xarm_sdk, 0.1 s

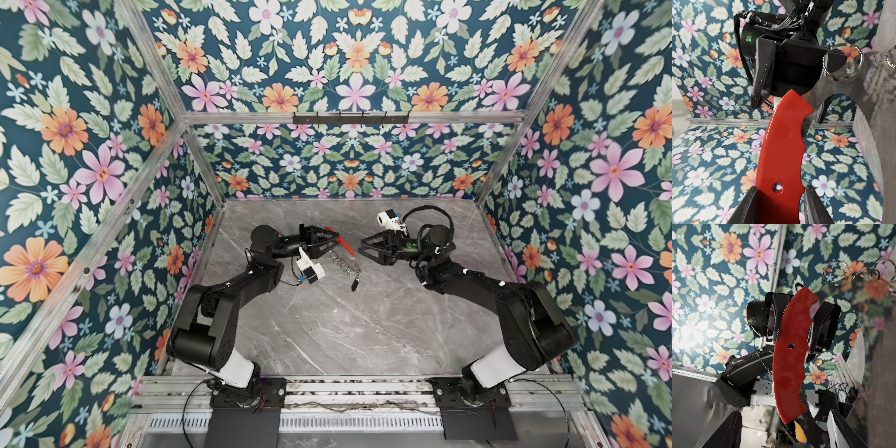R 296 -13 288, 2 100 8, 20 7 -98, 52. L 321 67 289, 12 -99 8, 3 -8 -100, 29. Camera -120 61 894, 63 0 -77, 0 -100 -1
right.set_servo_cartesian([296.1, -12.8, 288.4, -85.6, -11.3, -2.3])
right.set_gripper_position(464)
left.set_servo_cartesian([320.9, 67.1, 288.9, -85.4, 1.4, -173.1])
left.set_gripper_position(258)

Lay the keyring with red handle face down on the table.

right.set_servo_cartesian([299.0, -10.9, 285.6, -86.0, -10.6, -2.9])
right.set_gripper_position(468)
left.set_servo_cartesian([319.9, 67.2, 289.2, -85.3, 1.5, -172.9])
left.set_gripper_position(0)
